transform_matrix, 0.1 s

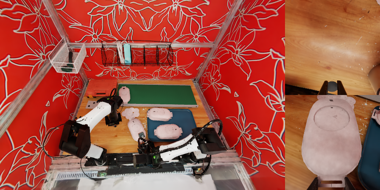R 87 36 66, 72 27 -64, 39 -92 6, 37. L 203 227 88, -5 3 -100, 27 -96 -4, 16. Camera -150 61 856, 63 -4 -78, -3 -100 2
right matrix: 0.572 0.393 0.720 0.087 0.292 -0.918 0.269 0.036 0.767 0.056 -0.640 0.066; gripper: 0.037
left matrix: 0.960 0.274 -0.054 0.203 0.276 -0.961 0.026 0.227 -0.045 -0.040 -0.998 0.088; gripper: 0.016

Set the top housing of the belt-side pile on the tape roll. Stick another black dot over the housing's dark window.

right matrix: 0.539 0.348 0.767 0.093 0.210 -0.938 0.277 0.041 0.815 0.012 -0.579 0.068; gripper: 0.024
left matrix: 0.946 0.326 0.006 0.189 0.326 -0.946 -0.003 0.219 0.005 0.005 -1.000 0.107; gripper: 0.011
